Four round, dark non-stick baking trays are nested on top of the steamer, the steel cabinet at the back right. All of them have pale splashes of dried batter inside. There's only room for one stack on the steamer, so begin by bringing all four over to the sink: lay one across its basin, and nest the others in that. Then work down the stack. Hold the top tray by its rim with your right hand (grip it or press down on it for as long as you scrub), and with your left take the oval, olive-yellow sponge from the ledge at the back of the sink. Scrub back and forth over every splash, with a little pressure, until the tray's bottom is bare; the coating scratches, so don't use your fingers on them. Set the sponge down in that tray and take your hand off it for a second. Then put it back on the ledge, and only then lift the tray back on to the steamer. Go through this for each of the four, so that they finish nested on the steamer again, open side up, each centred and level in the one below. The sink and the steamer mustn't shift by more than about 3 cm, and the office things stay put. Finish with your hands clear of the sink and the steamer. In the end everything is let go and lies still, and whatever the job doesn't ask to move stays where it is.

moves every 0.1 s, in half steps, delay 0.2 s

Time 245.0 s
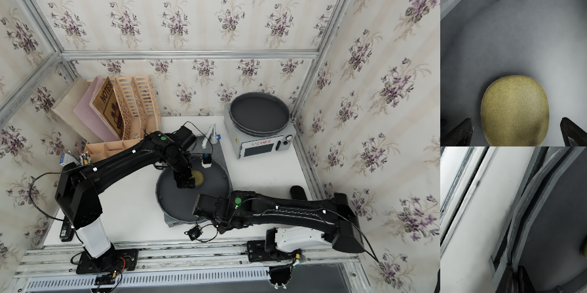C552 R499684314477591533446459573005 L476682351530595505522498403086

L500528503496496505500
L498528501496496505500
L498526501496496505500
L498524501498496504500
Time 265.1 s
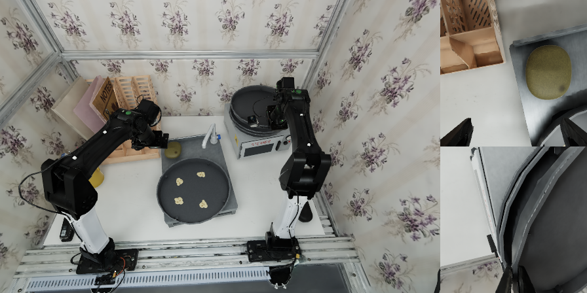C552 R557657400495591541487459590005 L436671382501594534600499501087

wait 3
R503508498496500498495
R505518496493500498495
R505524496493500498495
R505530496493500498495
R503534498493500498495
R503530500
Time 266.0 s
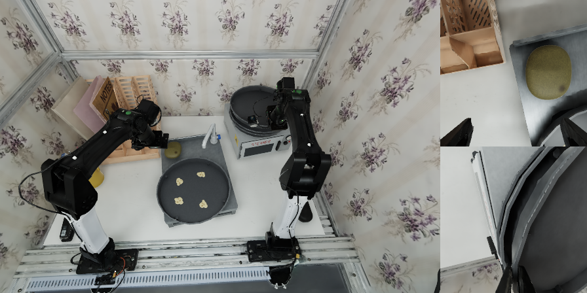C552 R557658400494592540487460591005 L436671382501594534600499501087

R504522505
R504522505
R503520500
R503512498
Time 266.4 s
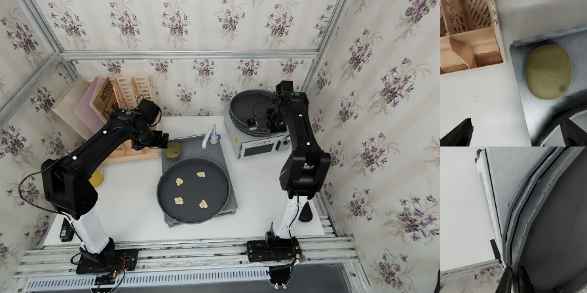C552 R557662401494592539487461591005 L436671382501594534600499501087

R501508492
R503506490
R503506490
R503506490
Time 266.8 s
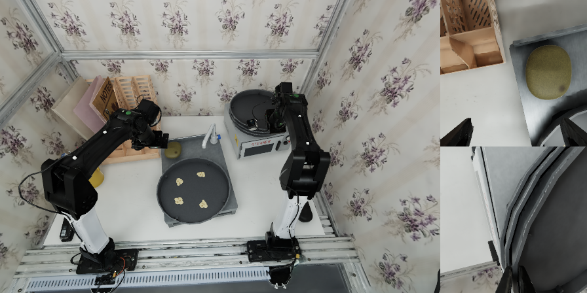C552 R557663401494592540487460591005 L436671382501594534600499501087

R503506490
R503504490
R501504492
R501504492
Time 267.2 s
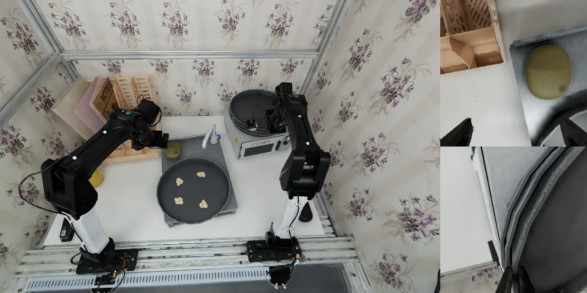C552 R557663401494592540486460591005 L436671382501594534600499501087

R501504492
R501504492
R501504492
R501502492
R501502492
R501502492
R501502492
R501502494
R501502494
R499502496
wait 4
R499502498498500501520
R500502497498500501520
R501500502500500500516
R499496511
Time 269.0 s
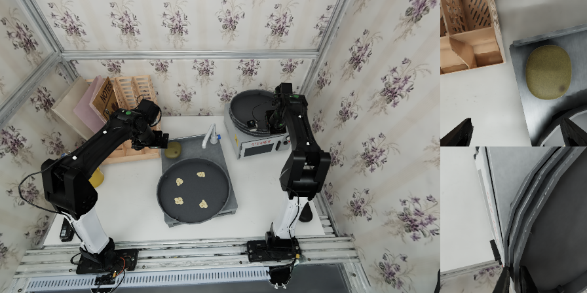C552 R557664399495593536486463592023 L436671382501594534600499501087

R500494513506500501500
R500494513506500501500
R500470500506500501500
R500448490
R488444461506496501500
R475450436506492501500
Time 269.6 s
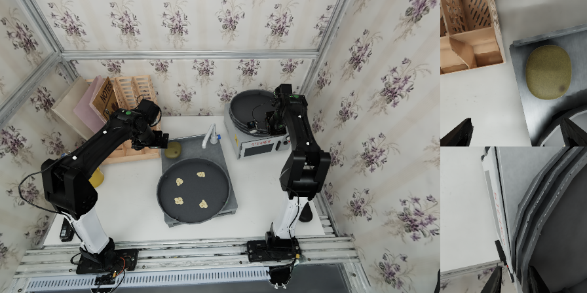C552 R557663398495593536486463592024 L436671382501594534600499501087

R465464413501490502500
R468480433498490501500
R462496438497488500500
R458510436496488501500
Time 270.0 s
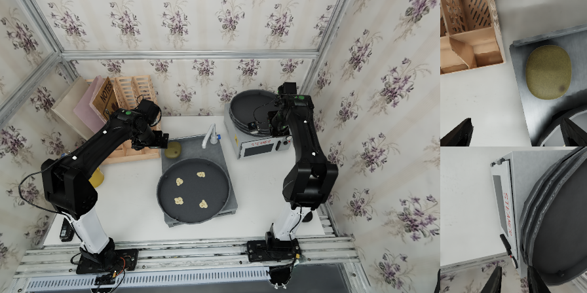C552 R555654388494591540484459590024 L436671382501594534600499501087

R453514423496486501500
R463498443501488502500
R465492446504490502500
R462498441501490502500
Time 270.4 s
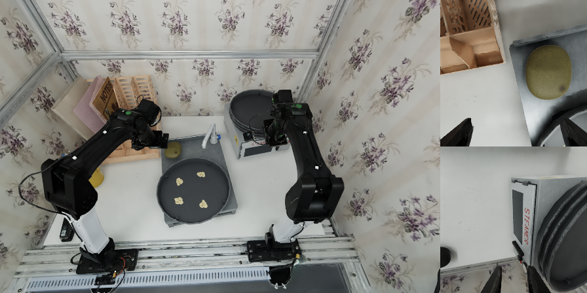C552 R549655376492592538478461589024 L436671382501594534600499501087

R454508427498486501500
R463504445500490500500
R467502442500492500500
R467504437497492500500
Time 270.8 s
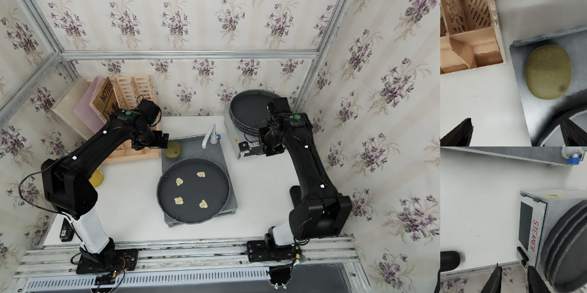C552 R543655366489592539473460587024 L436671382501594534600499501087

R460510425497490500500
R469506441497492500500
R471508439497492500500
R467514437496492498500
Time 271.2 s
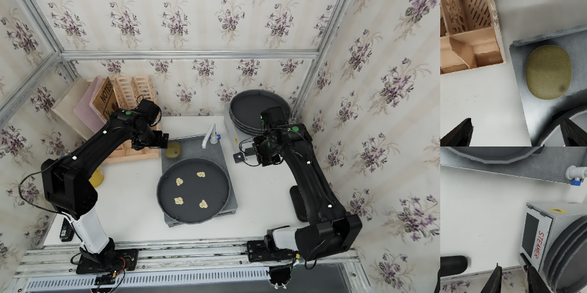C552 R537654355486591540468458585024 L436671382501594534600499501087

R458520424493490498500
R469514441496494498500
R470518445496496498500
R464526444496496498500
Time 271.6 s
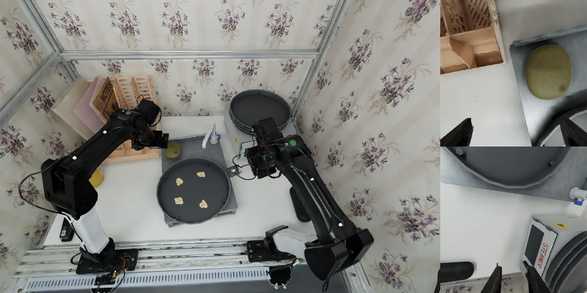C552 R531655345483591538462458582024 L436671382501594534600499501087

R454534434496494498500
R468524452
R468524456499500498500 L508504504
R463528455499500498500 L516508508497500500500
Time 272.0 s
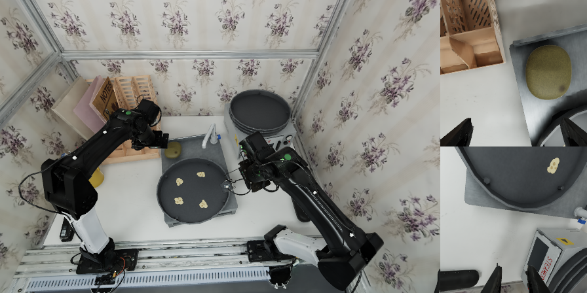C552 R524659335481591536456459580024 L436671382501594534600499501087

R451536444499496498500 L523512513
R462526461 L520512510
R460522465504502502500 L529516508494500499500
R453524463504502502500 L539516511494500499500
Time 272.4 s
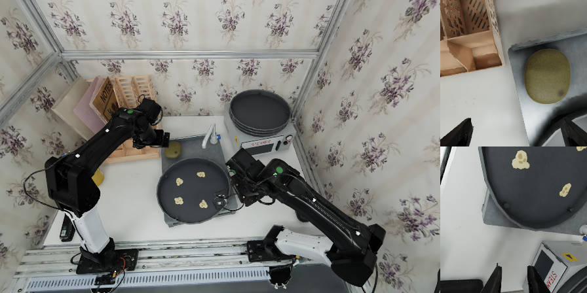C552 R518664325480592533451461578024 L437672384501594533600499501087

R446530453504498502500 L545518516494498499500
R456524466502500503500 L537520509493498501500
R460522475 L529518505493498501500
R463520478504504502500 L524514504494498502500
